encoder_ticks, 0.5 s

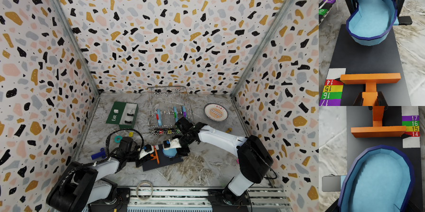R joints 40 99 65 -45 -26 -60, 213 -30 80, -13 45 -88, 97 23 -3, 69. L joints -21 73 13 13 44 36, 190 105 58, 21 -83 -51, -97 -25 0, 16. Camera -110 67 870, 64 -1 -77, 1 -100 2
2503,3170,2788,1536,1750,1368,69,1809,2881,2200,2193,2552,2459,16

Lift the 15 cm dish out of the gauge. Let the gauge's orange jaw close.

2505,3175,2792,1542,1732,1361,55,1790,2904,2206,2223,2543,2436,30
